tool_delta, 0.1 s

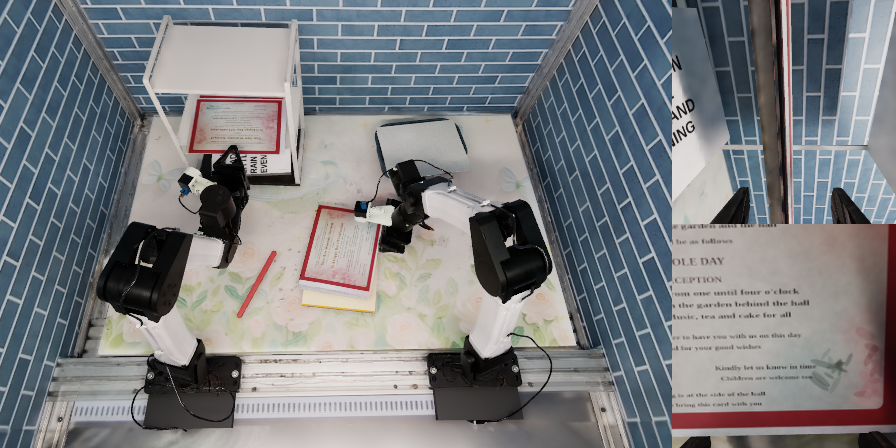R 144 937 460, -30 95 6, 21 0 98, 82. L -222 779 580, 0 1 100, 1 -100 1, 48. Camera 963, 2 89 46, 100 -2 0

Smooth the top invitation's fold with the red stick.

R500500500500500500501 L501498506501499499499
